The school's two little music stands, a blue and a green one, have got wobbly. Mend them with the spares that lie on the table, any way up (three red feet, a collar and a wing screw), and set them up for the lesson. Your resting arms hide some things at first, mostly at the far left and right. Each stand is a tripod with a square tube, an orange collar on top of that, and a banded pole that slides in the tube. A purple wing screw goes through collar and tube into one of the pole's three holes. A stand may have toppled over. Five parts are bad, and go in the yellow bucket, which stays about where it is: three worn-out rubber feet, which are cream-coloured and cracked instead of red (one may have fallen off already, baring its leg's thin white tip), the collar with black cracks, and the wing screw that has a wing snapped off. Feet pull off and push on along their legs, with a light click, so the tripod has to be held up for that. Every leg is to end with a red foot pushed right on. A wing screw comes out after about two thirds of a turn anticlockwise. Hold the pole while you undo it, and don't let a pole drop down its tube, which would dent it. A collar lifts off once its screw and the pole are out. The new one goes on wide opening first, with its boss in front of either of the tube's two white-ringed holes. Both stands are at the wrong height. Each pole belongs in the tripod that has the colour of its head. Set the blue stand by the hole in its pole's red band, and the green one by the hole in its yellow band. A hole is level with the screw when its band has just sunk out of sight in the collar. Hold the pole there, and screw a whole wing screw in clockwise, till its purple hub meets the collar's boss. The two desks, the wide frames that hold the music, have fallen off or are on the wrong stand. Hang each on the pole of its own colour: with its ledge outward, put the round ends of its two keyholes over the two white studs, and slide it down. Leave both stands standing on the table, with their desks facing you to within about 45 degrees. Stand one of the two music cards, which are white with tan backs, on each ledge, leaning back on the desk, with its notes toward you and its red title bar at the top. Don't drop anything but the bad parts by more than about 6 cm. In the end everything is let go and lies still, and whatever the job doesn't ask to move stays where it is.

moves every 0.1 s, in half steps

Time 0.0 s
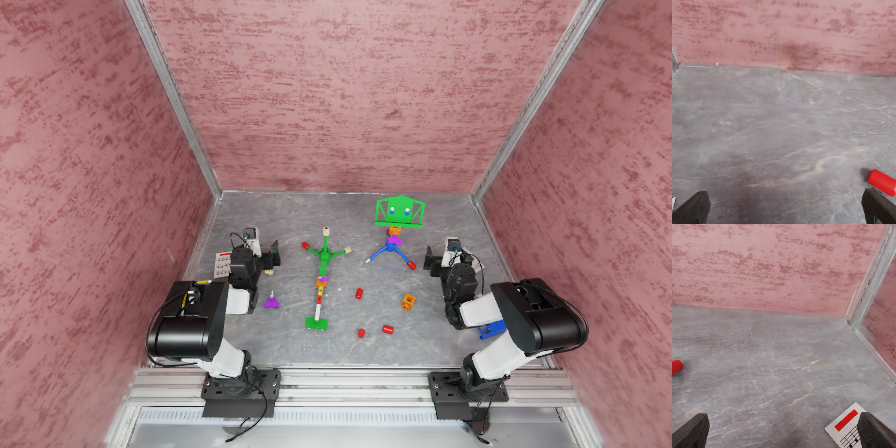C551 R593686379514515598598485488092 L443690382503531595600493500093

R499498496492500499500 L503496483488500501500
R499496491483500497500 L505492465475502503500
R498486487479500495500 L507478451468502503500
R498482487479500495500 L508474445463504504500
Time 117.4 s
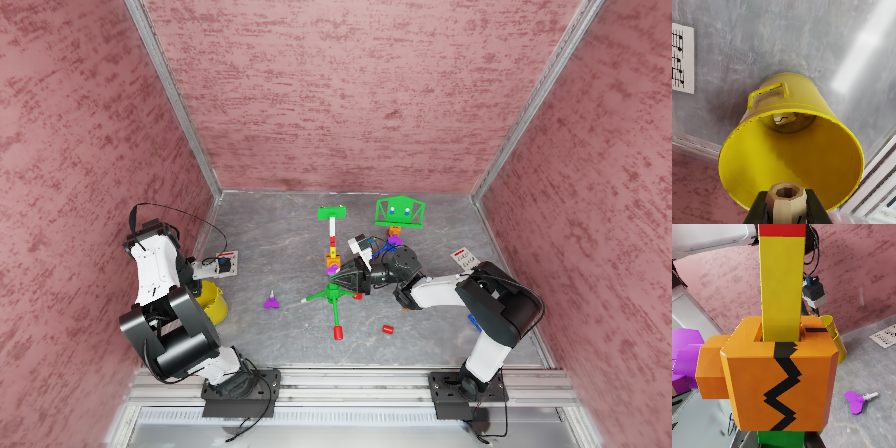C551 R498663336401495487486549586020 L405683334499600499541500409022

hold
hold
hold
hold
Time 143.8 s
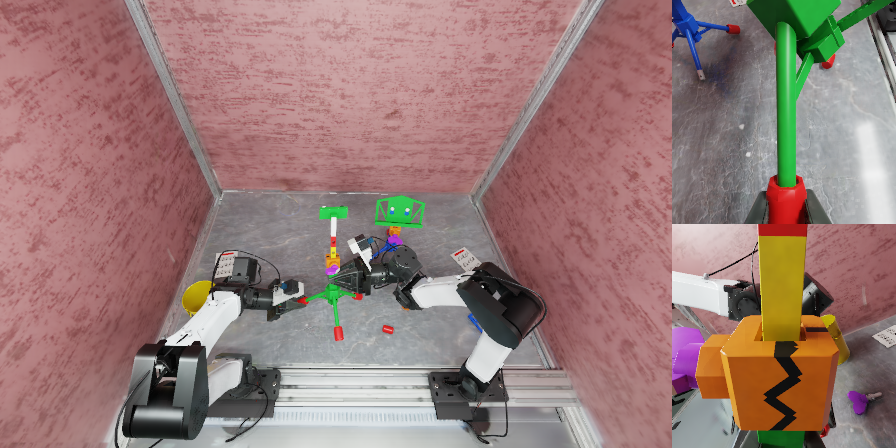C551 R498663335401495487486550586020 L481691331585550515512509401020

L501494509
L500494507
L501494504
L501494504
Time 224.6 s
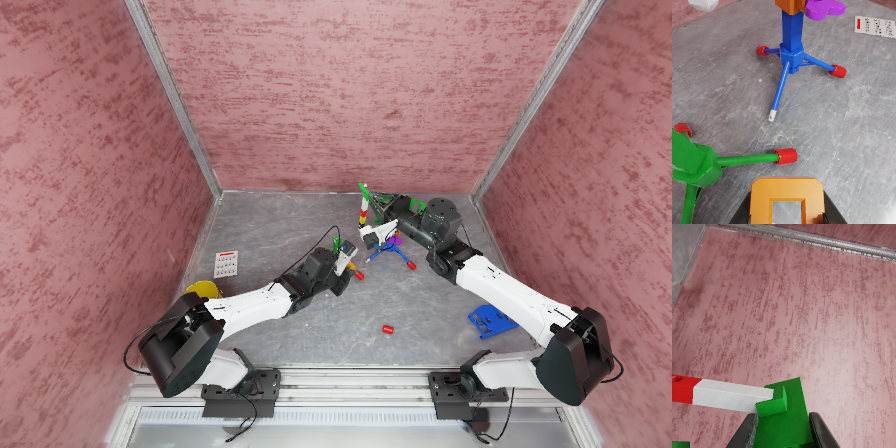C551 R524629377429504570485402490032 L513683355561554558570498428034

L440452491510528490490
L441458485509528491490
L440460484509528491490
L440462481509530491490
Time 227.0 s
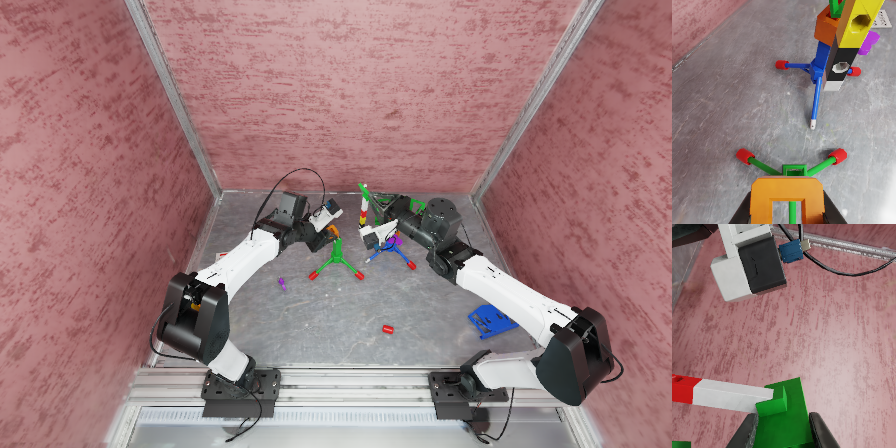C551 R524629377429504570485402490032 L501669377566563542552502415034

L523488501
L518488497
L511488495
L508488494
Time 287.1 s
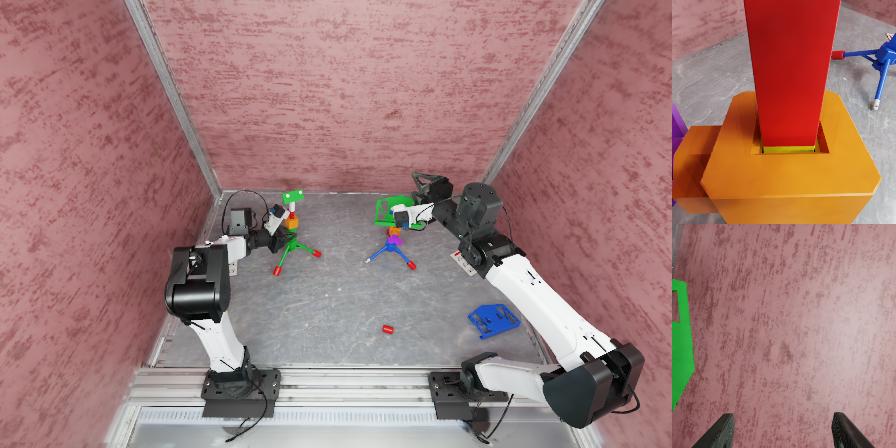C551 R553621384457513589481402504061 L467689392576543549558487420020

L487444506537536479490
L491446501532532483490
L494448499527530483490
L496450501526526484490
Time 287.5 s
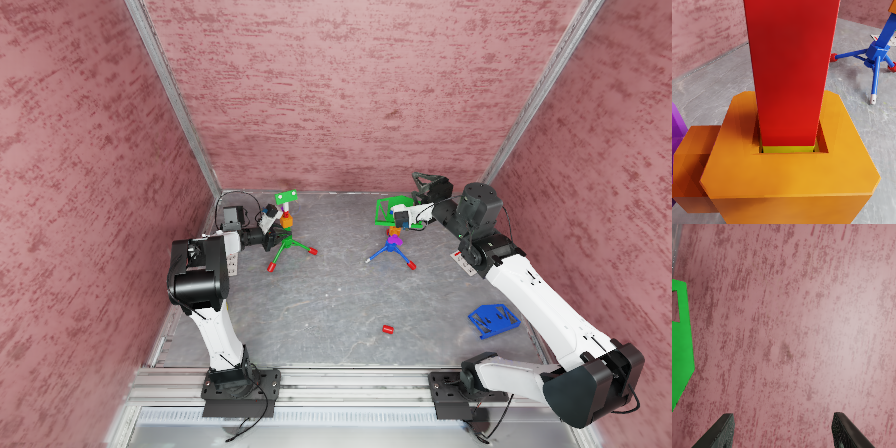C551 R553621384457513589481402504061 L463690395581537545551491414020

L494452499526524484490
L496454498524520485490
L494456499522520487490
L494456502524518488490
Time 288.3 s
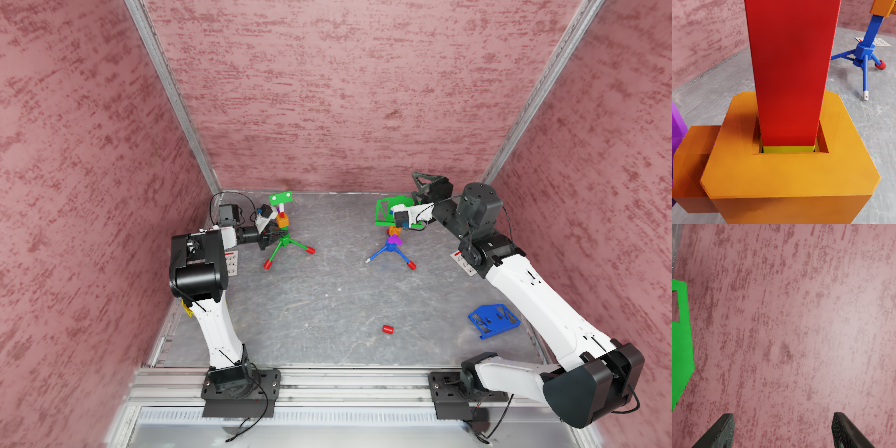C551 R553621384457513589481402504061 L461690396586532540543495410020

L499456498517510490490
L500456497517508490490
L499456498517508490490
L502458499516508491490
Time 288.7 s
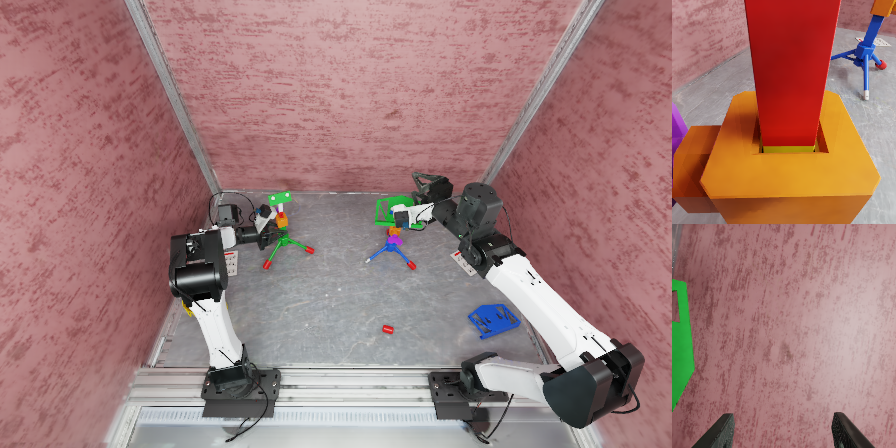C551 R553621384457513589481402504061 L460690396586532540544495410020

L506458498516510491490
L510458497516510491490
L512460496516510491490
L512462496513510491490
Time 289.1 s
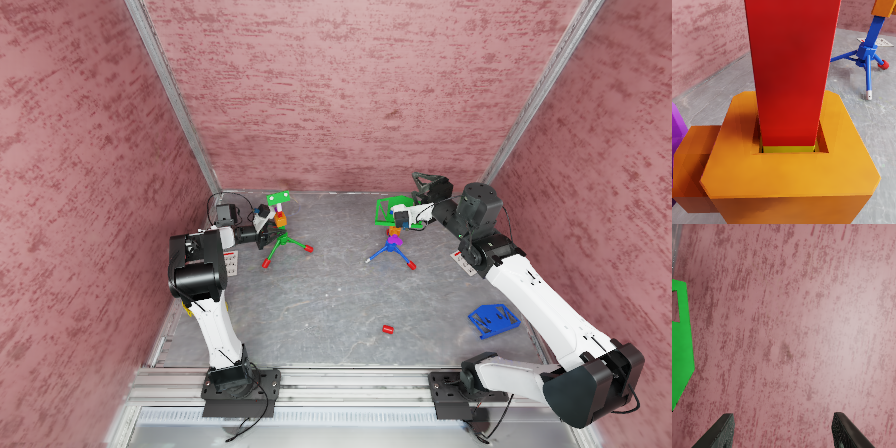C551 R553621384457513589481402504061 L459689396586530541543498410020

L513466494509510491490
L510472493505508494490
L508478497505504497490
L504484499
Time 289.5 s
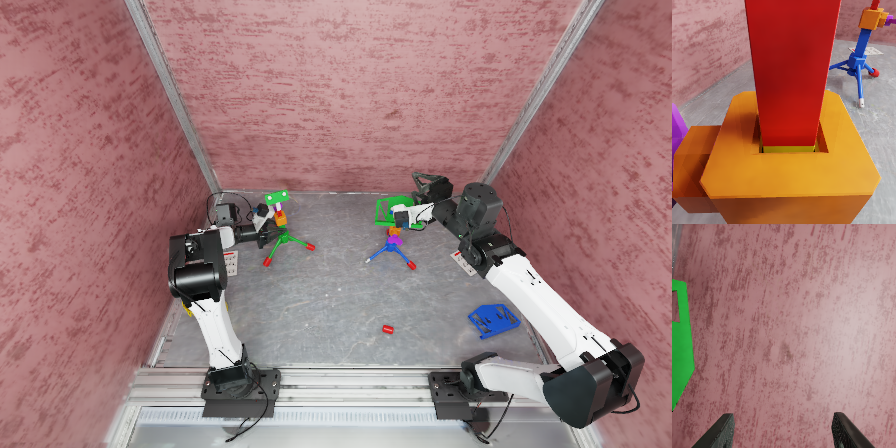C551 R553621384457513589481402504061 L460687396588526539540499408020

L502488499
L500490500
L500492500
L500496500
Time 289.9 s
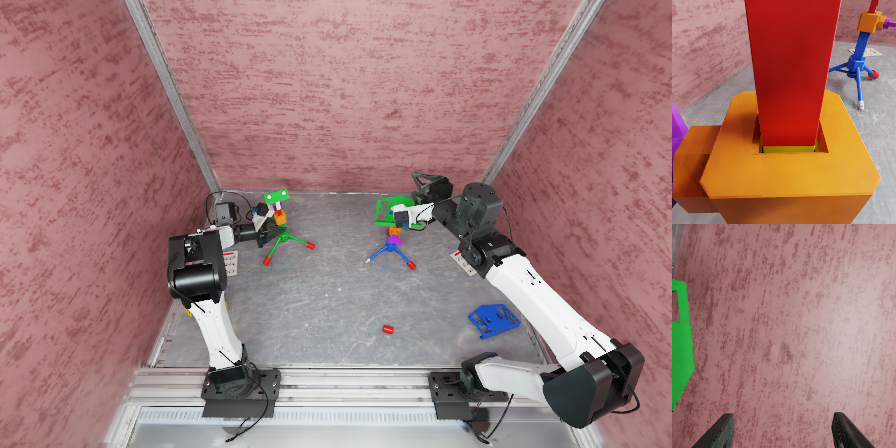C551 R553621384457513589481402504061 L460685396589525539540501408020

hold
L500504500
L500504500
L498504501
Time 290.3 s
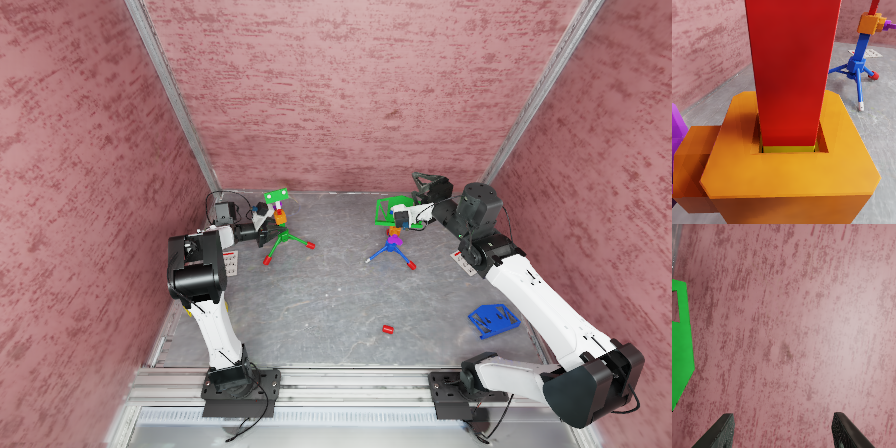C551 R553621384457513589481402504061 L460685396588525539540500409020

L498504501
L500504500
L500504500
L499504498
L497504500
L500514500
L500522500
L500528500
L499530498
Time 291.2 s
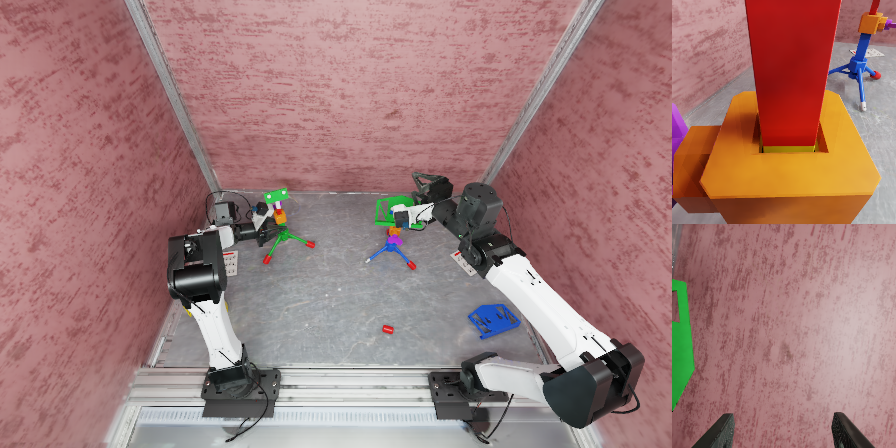C551 R553621384457513589481402504061 L460685396588525540540502409020

L498536497496500498490
L499542496493500497490
L500546497493500497490
L502552496492500496490
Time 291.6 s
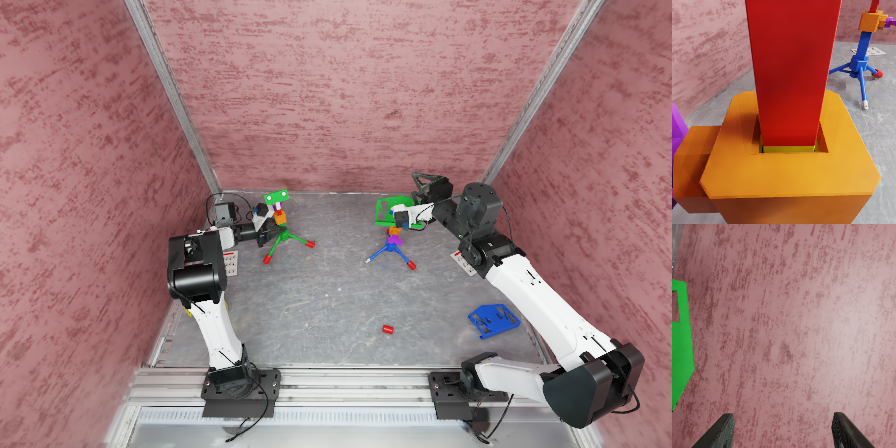C551 R553621384457513589481402504061 L460685396588524540540505409020

L500550497492500496490
L500548497490500497490
L500544497490500497490
L502540496490500497490
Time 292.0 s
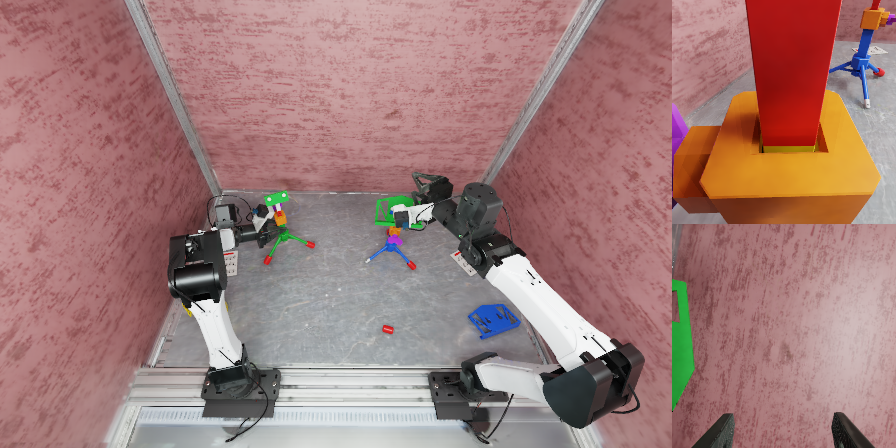C551 R553621384457513589481402504061 L460686397588524541541505409020

L501540494490500497490
L501540494490502497490
L501536494490502497490
L501524494493502497490
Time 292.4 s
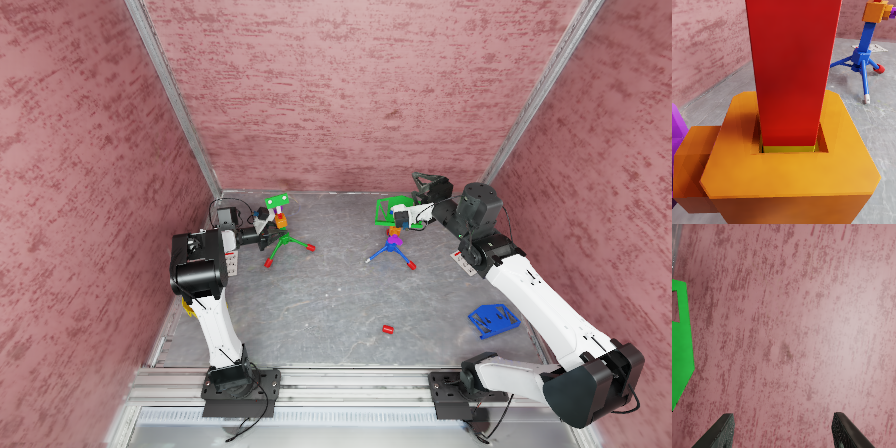C551 R553621384457513589481402504061 L460691396588524540541501409020

L502508496
L502502496
L502502496
L500502497
L500502497
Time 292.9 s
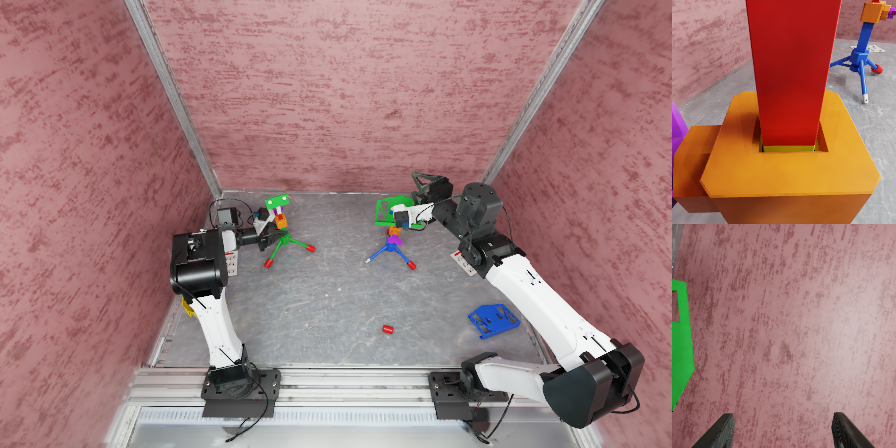C551 R553621384457513589481402504061 L460691396589524539540501408020

L500504497
hold
hold
hold
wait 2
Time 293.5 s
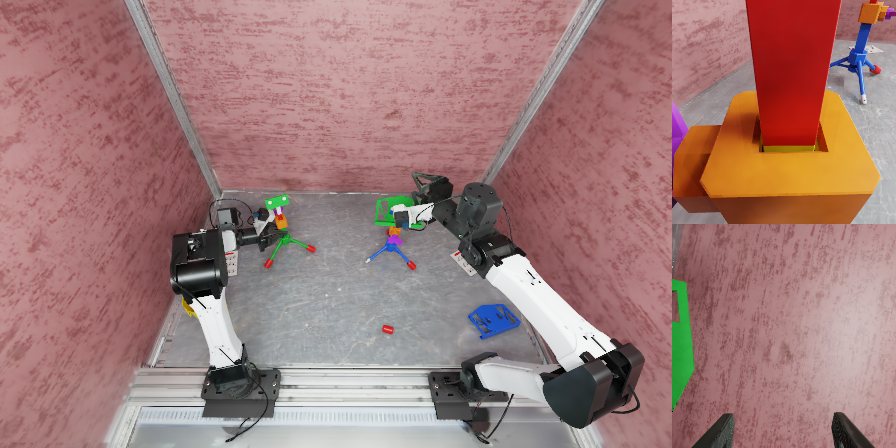C551 R553621384457513589481402504061 L460691396589524539540501408020

R505500482494508502473 L500504500498498501527
R509498464490514503472 L500504500498498501527
R515498448483522504485 L474500491497498502521
R526494440482526503500 L448502485493492505500
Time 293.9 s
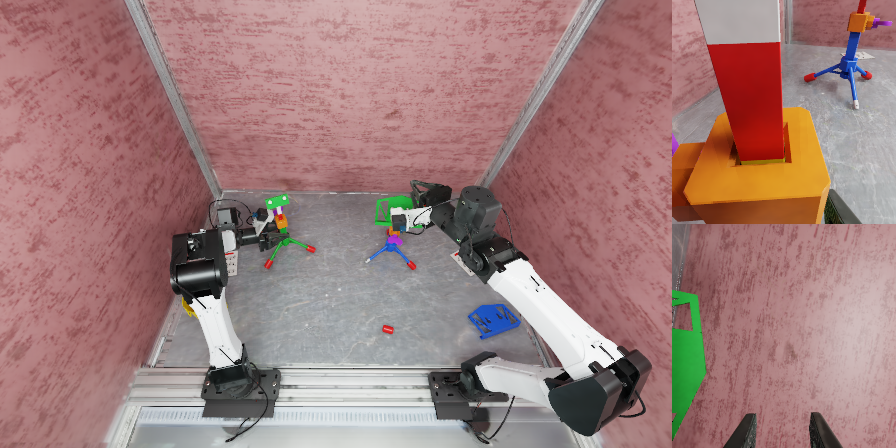C551 R551620379459515590482402509035 L460689395591520536537502407046

R540520442479534505500 L429498479492490506500
R549556448474540508500 L422496472493492507500
R551594461473540510500 L451500476491494509500
R548620474470536509500 L481506479490498507500
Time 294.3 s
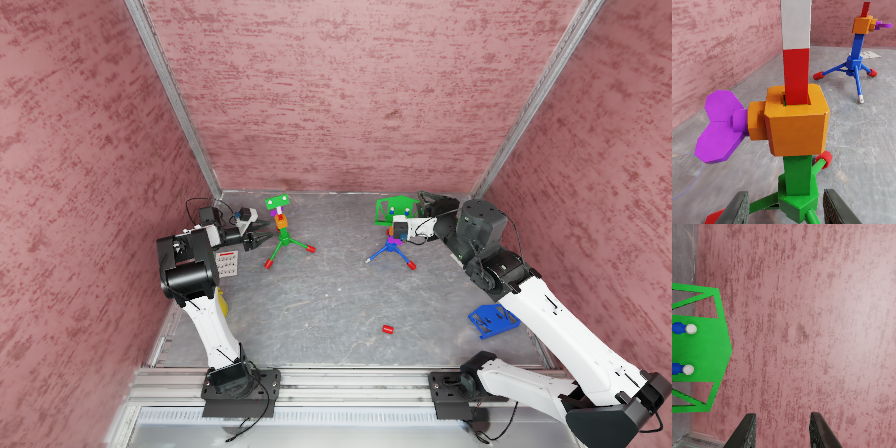C551 R554624370471520593489402518035 L449685393589519541540505409046

R541608486476530507500 L499520481485498506500
R537598496480524507500 L504520488485498506500
R533590501486520508500 L501518492487498506500
R531584505489516508500 L501516494487498506500
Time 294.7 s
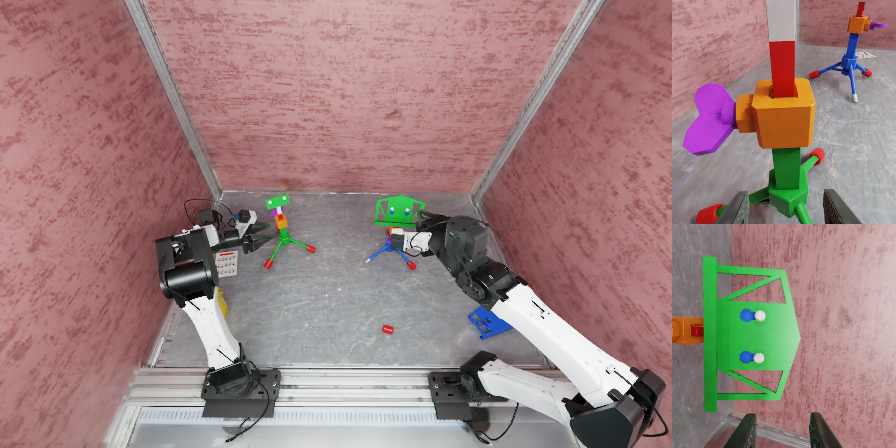C551 R558640369479530593493405530035 L449686391590520539540503408046

R527572508490514507500 L499514498490496507500
R526556509495512506500 L498514501493496507500
R525546512496512505500 L497512502495498506500
R522546511497510502500 L498506501
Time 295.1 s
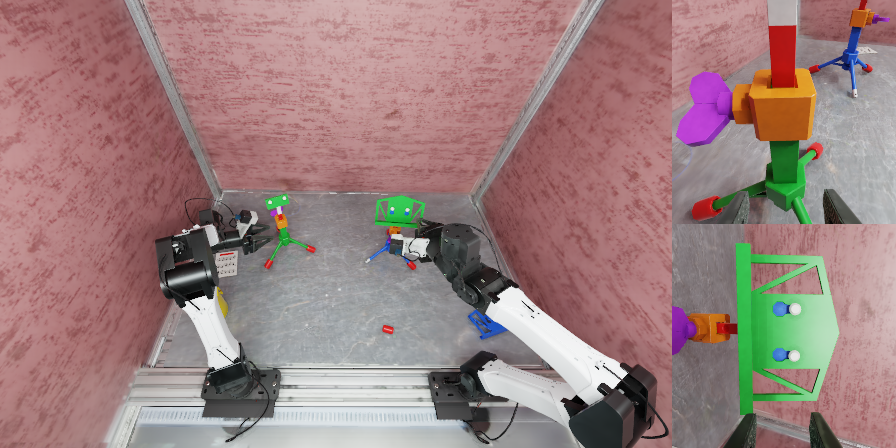C551 R560648370482533593497406533035 L449688391589523539540501409046

R519542509496508501500
R517538507496508501500
R517536507494508499500
R517538507494508499500
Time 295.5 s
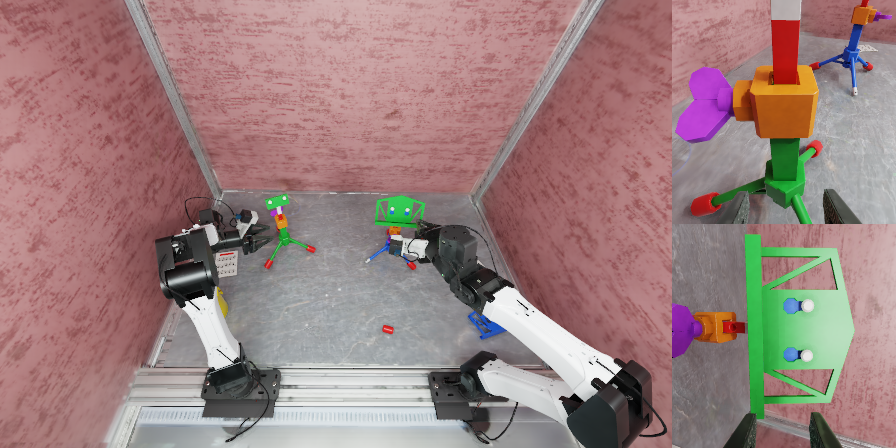C551 R561650371483533593498406533035 L449688391589524539541500409046

R519540506494508499500
R520542503494508499500
R518534502494506499500
R516526501494506499500
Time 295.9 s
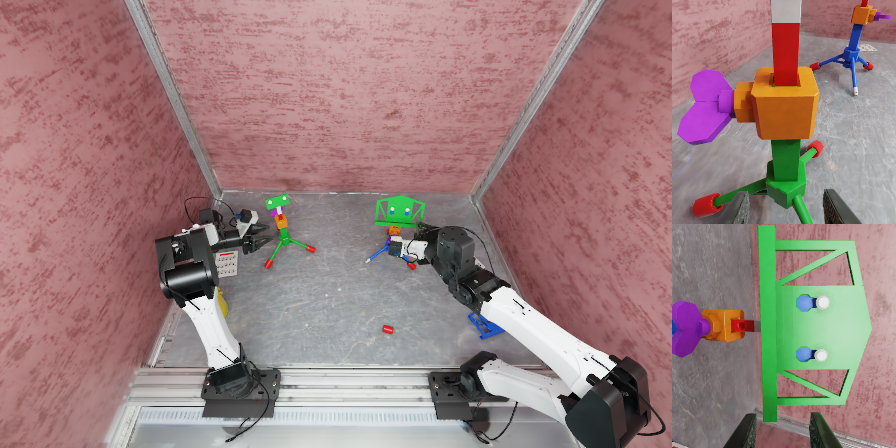C551 R561653372484534593499406534035 L449688391589524539541501409046

R514522502496506498500
R513522501496504498500
R513522501496504498500
R513520501496504498500
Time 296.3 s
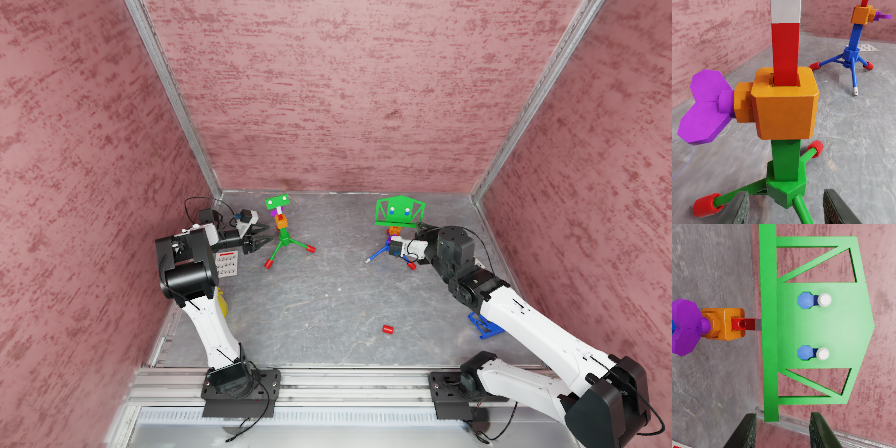C551 R562654372484535593499406535035 L449688391589524539541501409046

R512518499
R507514500
R504508499
R503504500
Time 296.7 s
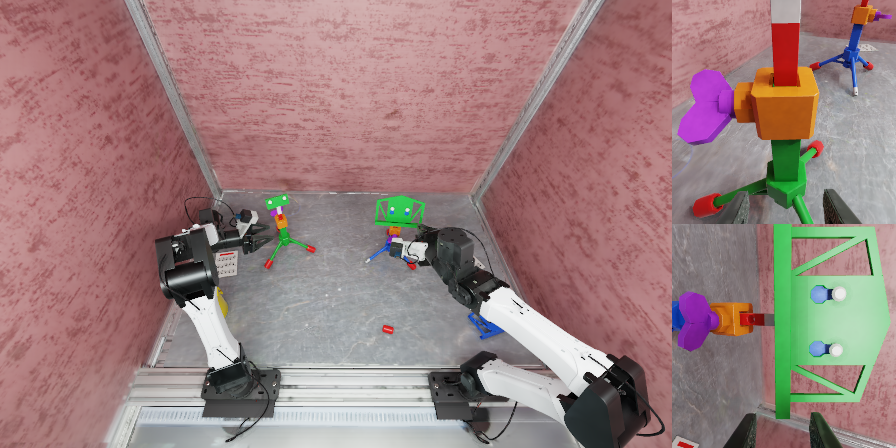C551 R563656372485536592498407536035 L449688391589524539541501409046

hold
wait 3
R500506514
R500510527
R499512533
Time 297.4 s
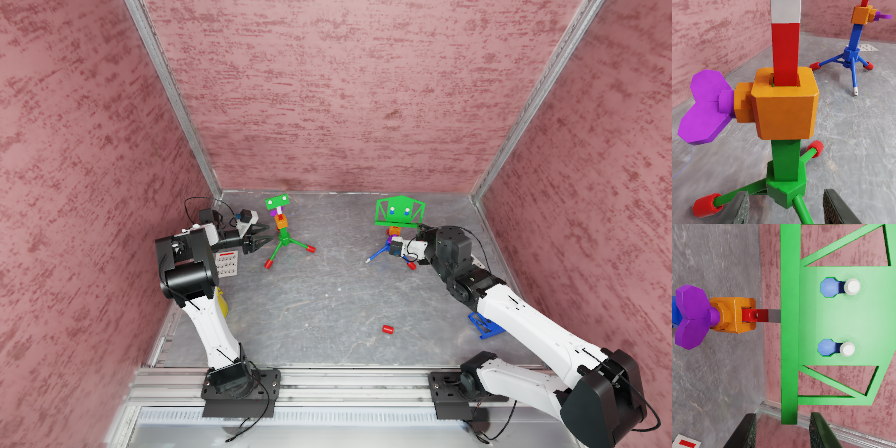C551 R564659374488538592498407538035 L449688391589524539541501409046

R494502526
R489490522507496503500
R486486522507494503500
R485486520507494503500
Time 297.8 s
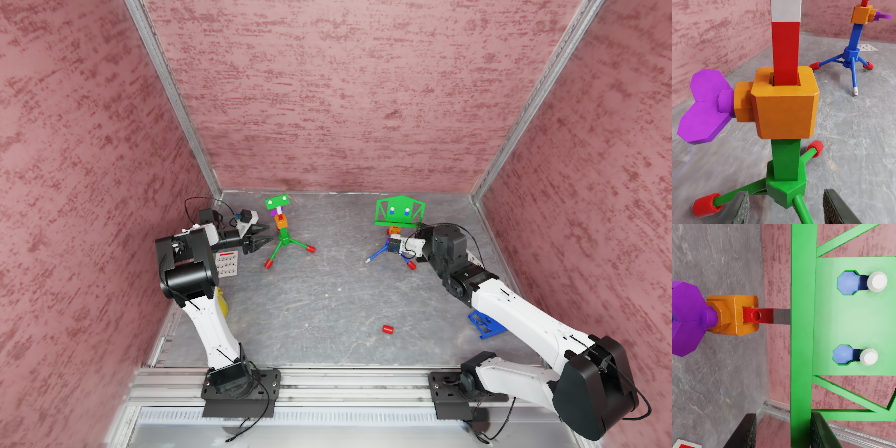C551 R565661378489538592499408538035 L449688391589524539541500409046

R486486522506494501500
R485484520506494501500
R485482520506494501500
R486478515506494501500
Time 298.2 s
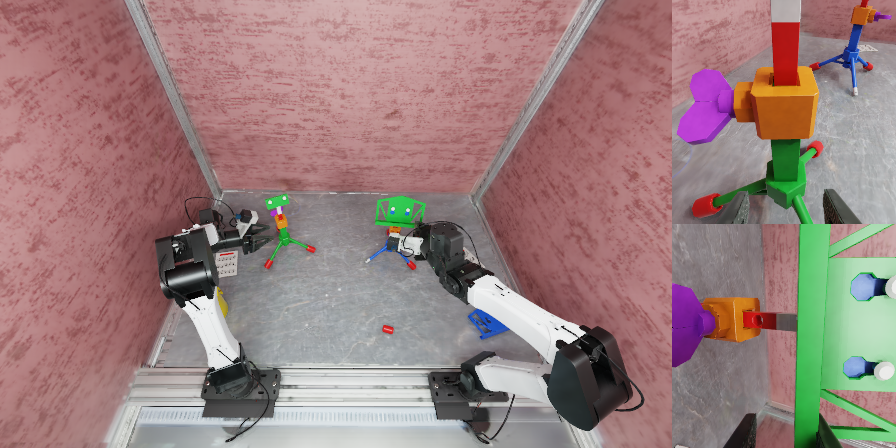C551 R564663380490538592499408538035 L449688391589524539540500409046

R485476510506494501500
R486476508506492501500
R487474506506492501500
R487476506506492501500
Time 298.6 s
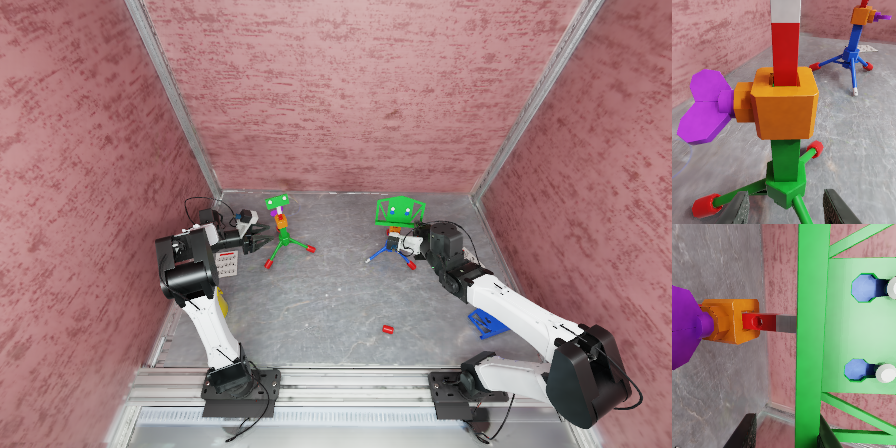C551 R564662380489538592499408538035 L449688391589524539540500409046

R487476506506494501500
R489478505506494501500
R492486503
R496494501
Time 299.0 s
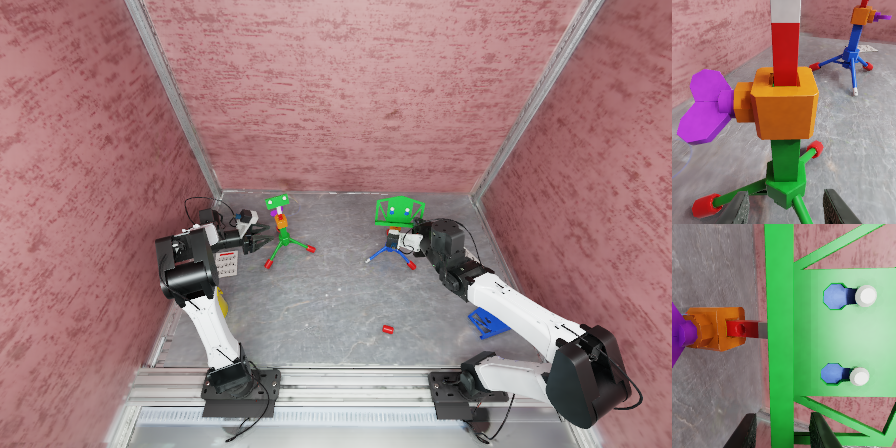C551 R563660381487536592499407536035 L449688391589524539540500409046

hold
hold
hold
R501500502500502500472
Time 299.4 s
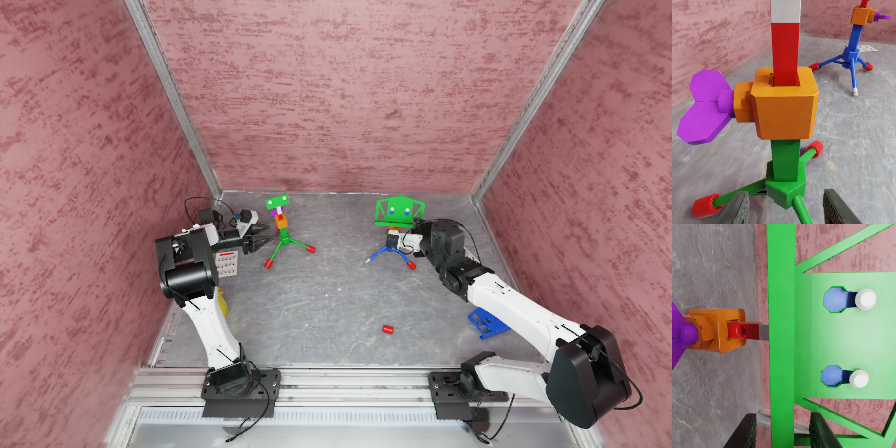C551 R563660381486536592499407536027 L449688391589524539540500409046

R501500502500502500472
R500500500500502500487
hold
hold
hold
R503500500500502500504
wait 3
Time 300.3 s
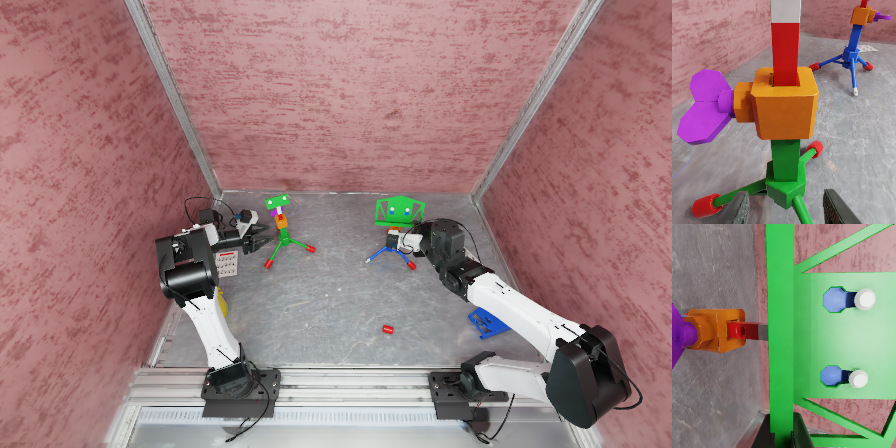C551 R563660381486536592499407536011 L449688391589524539540500409046

R502496499496500501490
R499492498490498500490
R498488497491498501490
R498490494492498503490
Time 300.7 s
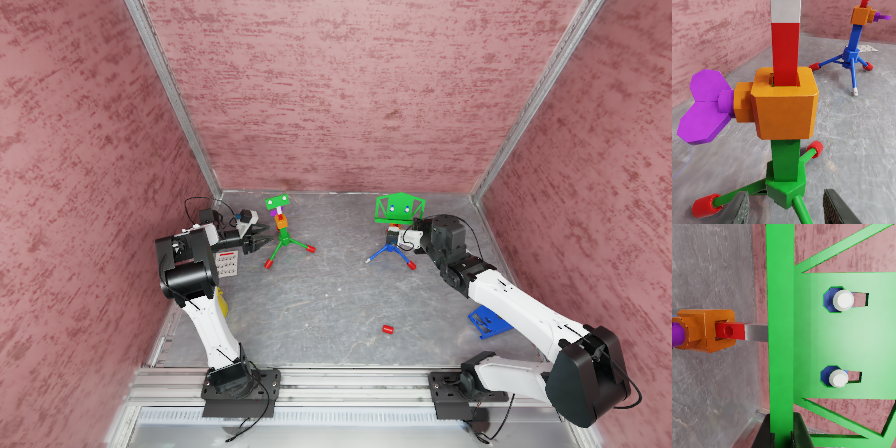C551 R562657382486537592498407537011 L449688391589524539540500409046

R499502491492498503490
R499504491494498502490
R499498491
R497492492
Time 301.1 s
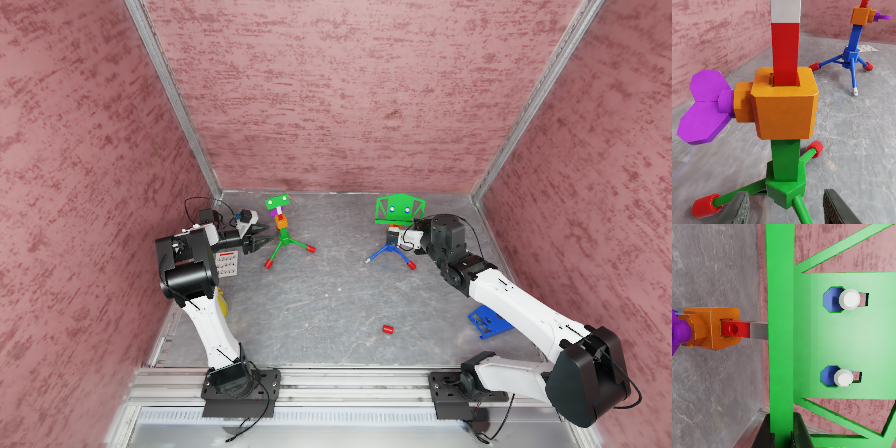C551 R562657381487539591498408539011 L449688391589524539540500409046

R496490491
R496488491
R497488490
R499486488
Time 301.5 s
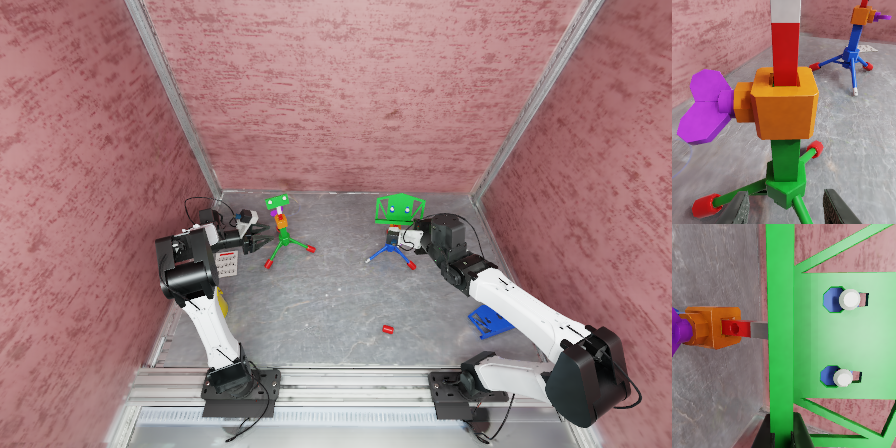C551 R563657381487540591498408540011 L449688391589524539540500409046

R500482483
R499480478
R498478477
R495476476
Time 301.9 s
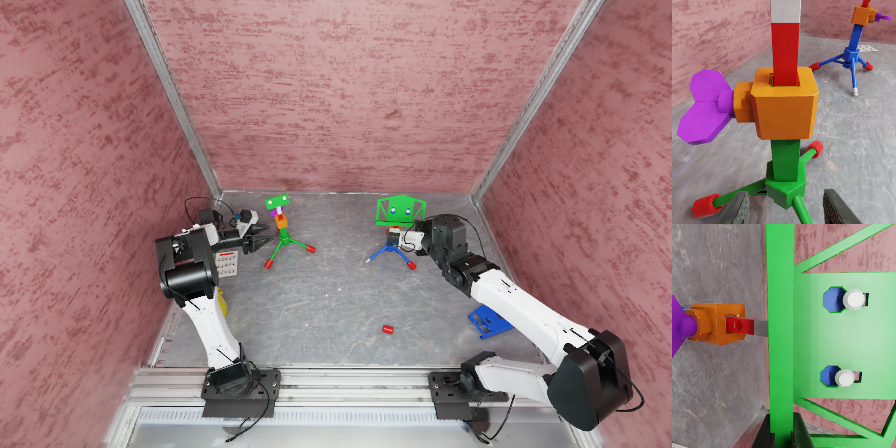C551 R563657380487541590497409541011 L449688391589524539540500409046

R494474475503500505490
R493474473505500507490
R494474477505498507490
R496476483505498507490
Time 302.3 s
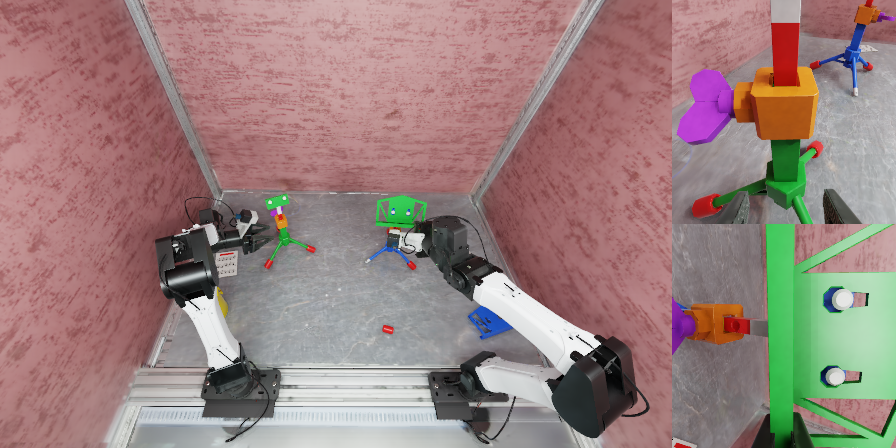C551 R562656378488541591498409541011 L449688391589524539540500409046

R496484488503498505490
R495488489
R495490489
R495490489
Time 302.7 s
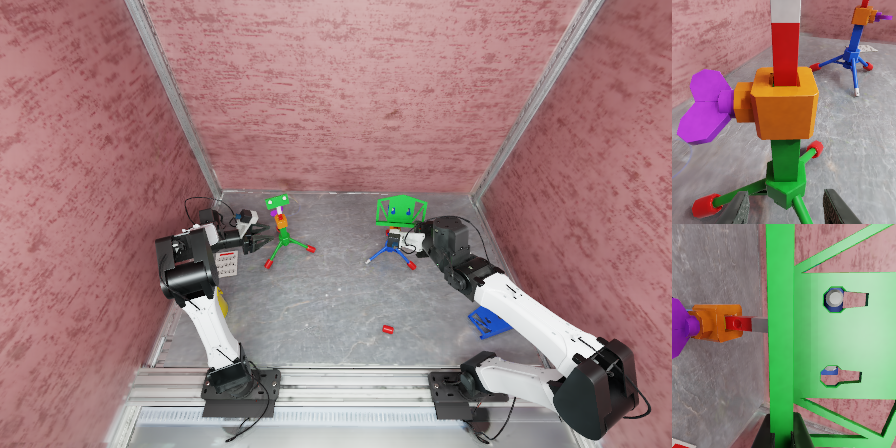C551 R562655377487540591498408540011 L449688391589524539540500409046

R499492491
R498496494
hold
R499506498
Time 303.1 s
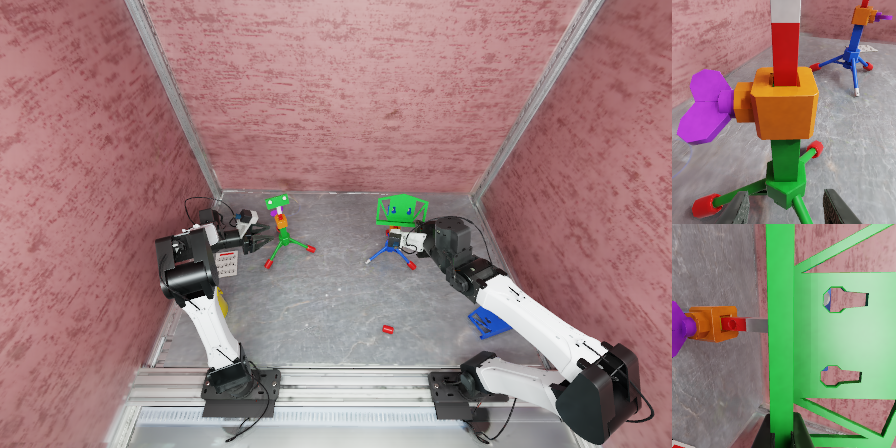C551 R562653376486539591499408539011 L449688391589524539540500409046

R499506498
R500504500
R500504500
R500504500
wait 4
R496474491500502493490 L497468478504494502500
R490442483498506487490 L492434454505488504500
R463430489502498489490 L490414441506484505500
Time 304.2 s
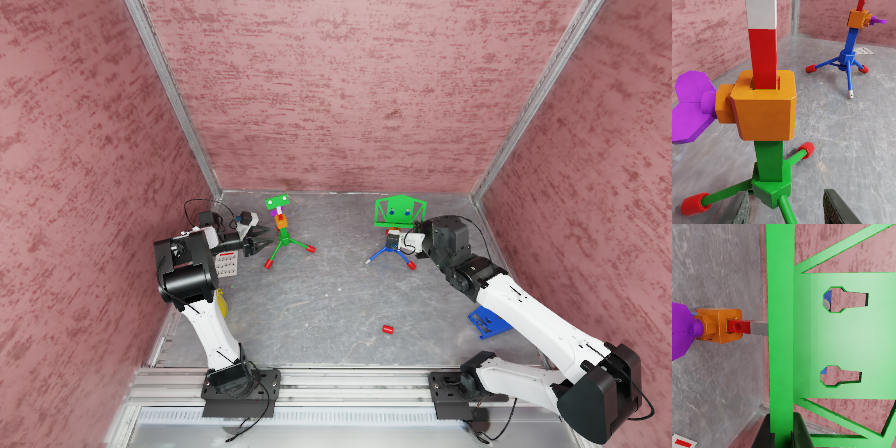C551 R559650374486540591497408540011 L450685387588524540542499409046

R446430504507494493490 L486398446510484507500
R437460515504490492490 L479410453510482507500
R454494515497494490490 L486452466501486504500
R448498520499492491490 L488462462497486502500
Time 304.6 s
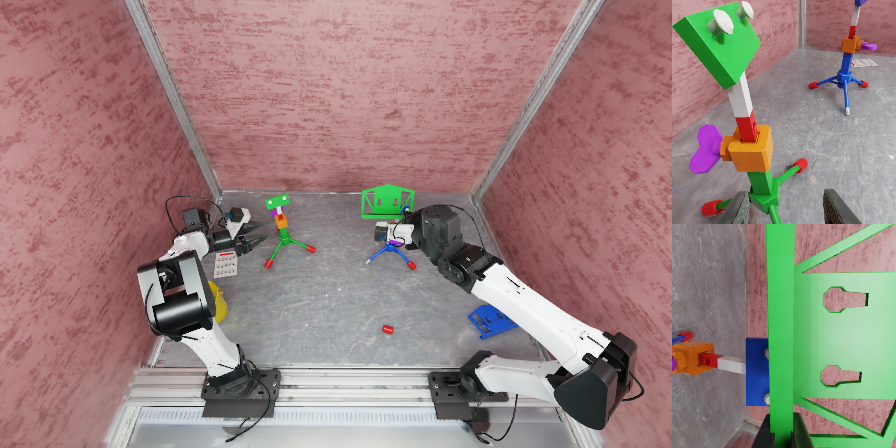C551 R549643375481538590494408538011 L448670380585522547547505412046

R439490521503488493490 L488458459498486504500
R419484528505484497490 L486444449498484504500
R438486524505486497490 L488452459499486506500
R434482525506484498490 L490454458496486505500
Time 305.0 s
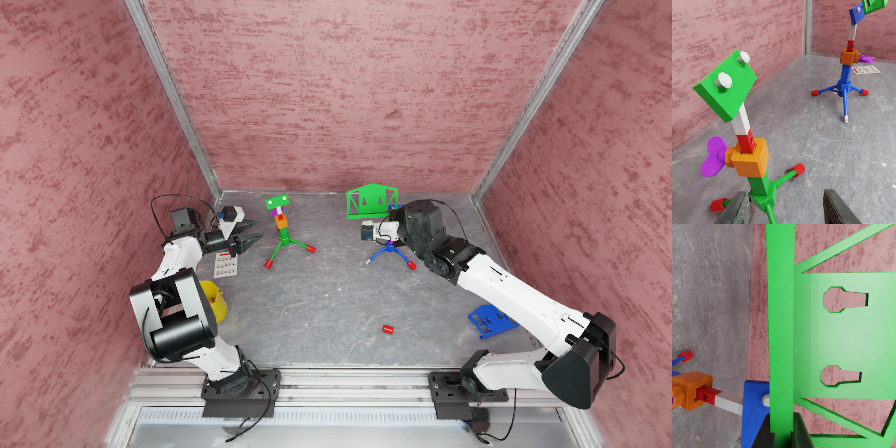C551 R540644378476540588490408539011 L447661375583522552551508414046

R425478526507482500490 L492460454493486505500
R406476530508478501490 L487452448493482505500
R399480530507476500490 L488442442496482505500
R399482530507476500490 L489440439497482502500
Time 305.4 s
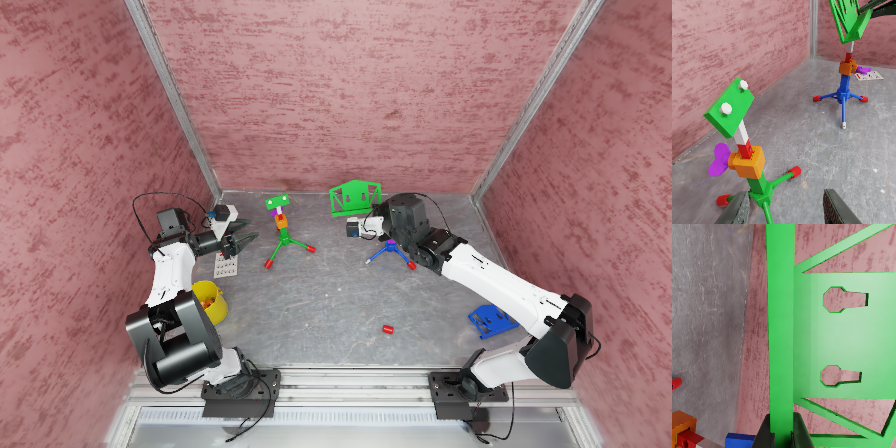C551 R527643382468540586486408537011 L445652368579522557556509418046

R401480530507476500490 L490442441495482503500
R402482528507476500490 L489438446498482504500
R401486526506476501490 L487430448502484506500
R400488524506476501490 L489428449505484507500
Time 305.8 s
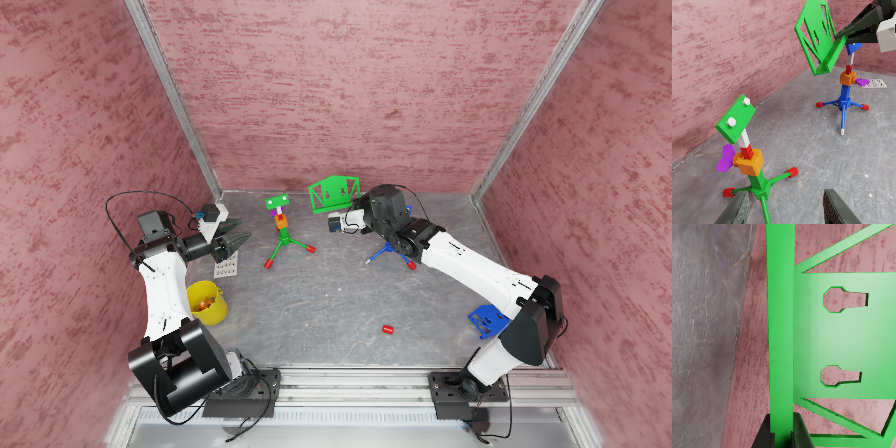C551 R513642386458539582483408535011 L443641360575522563562510423046

R398498518504478502490 L487428450507484510500
R399508513502480503490 L490432451510486510500
R401516509500482503490 L491432453511488512500
R403522505496484505490 L497454465509492509500
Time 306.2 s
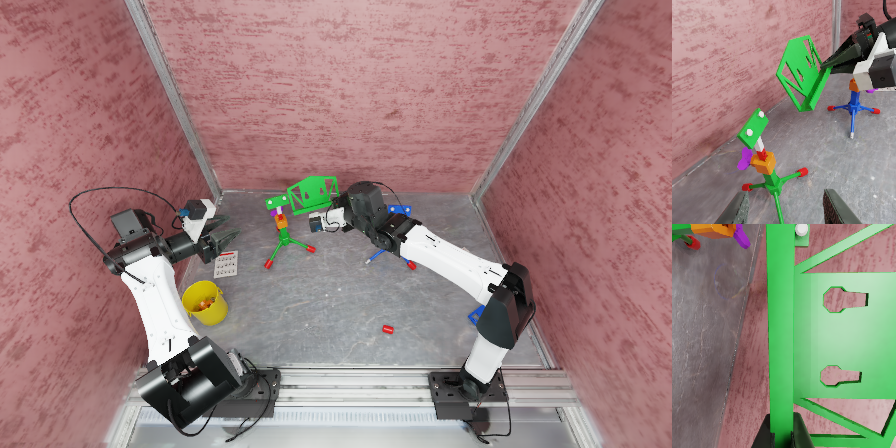C551 R498644388450540577480408534011 L440630355569522569568516428046

R405522504496486508490 L504476475503496505500
R411524499494488509490 L507494483
R434520500496492508490 L504496488
R444518500496492508490 L503494490503498505500
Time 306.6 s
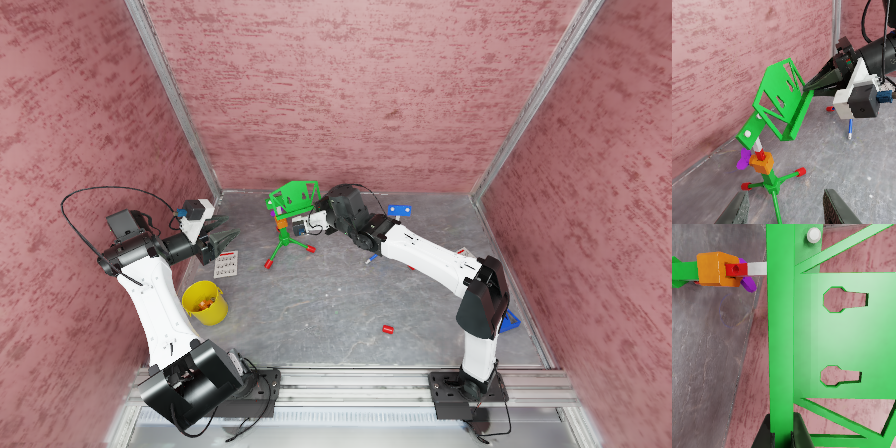C551 R487648387445541573480409536011 L441629353568523569568515428046

R451512503496494508490 L501492492506498505500
R449508504496494508490 L500492493505498504500
R451512503497494507490 L499496496
R458516500496496505490
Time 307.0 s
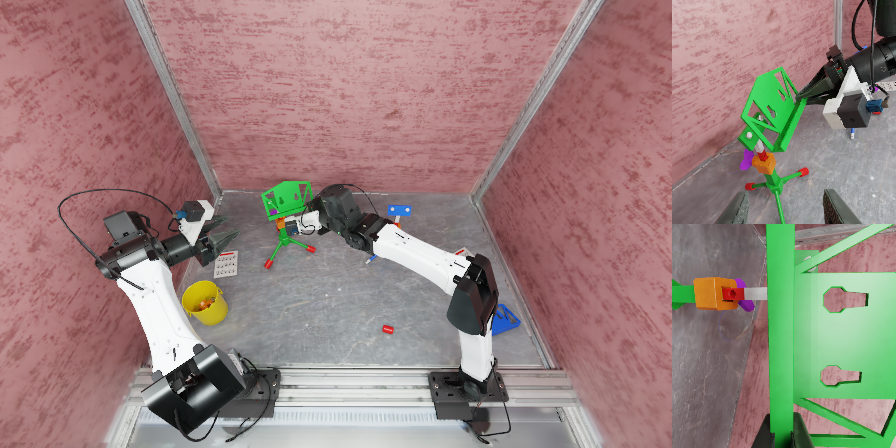C551 R481649387442540571482409537011 L441628352567522570568518429046

R466518500497496502490
R468514503
R470512502498496504490
R470512502
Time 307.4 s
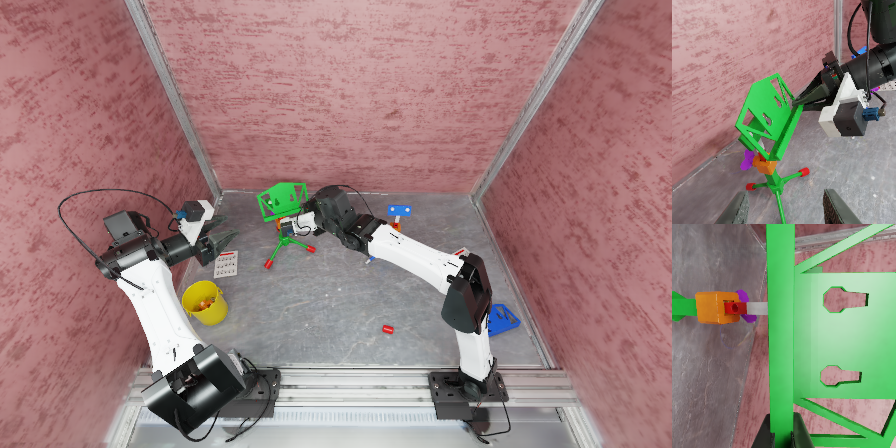C551 R478650387441540570482409538010 L441628352567522570568518429046

R470516502
R475512503
R480512502
R485508503
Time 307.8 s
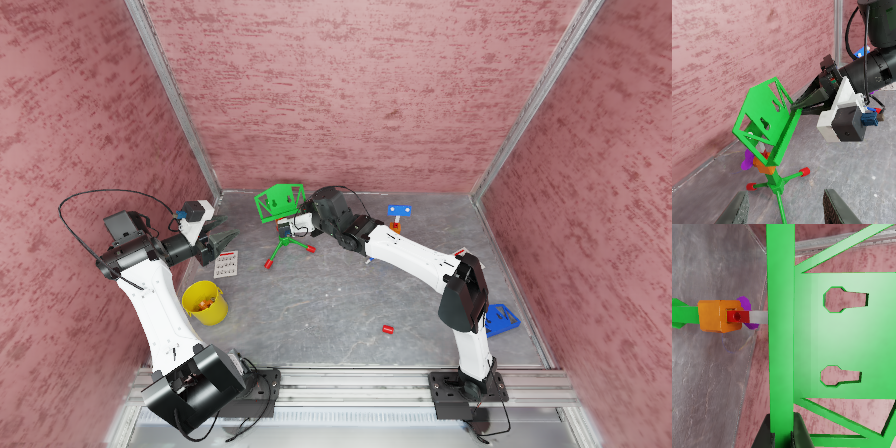C551 R476651387441541570483409538010 L441628352567522570568518429046

R485508503
R485508503
R485508503
R490508503
